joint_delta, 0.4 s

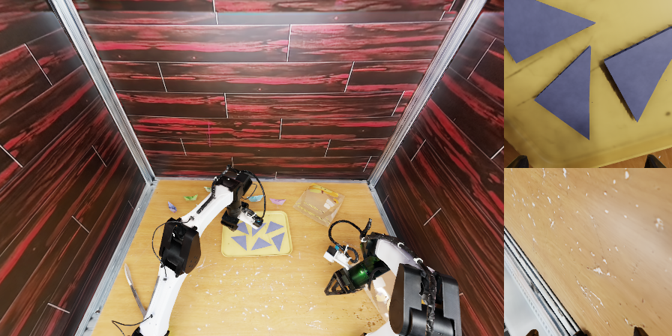R joints -15 95 53 -78 -36 -48, 180 -246 83, -25 67 -69, 29 -63 -72, 57. L joints -27 137 127 -76 0 86, 428 93 74, 6 -2 -100, -92 38 -6, 67. Camera -57 -1 888, 70 4 -71, 4 -100 -1

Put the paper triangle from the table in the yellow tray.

R500500500500500500499 L539303262588488467501
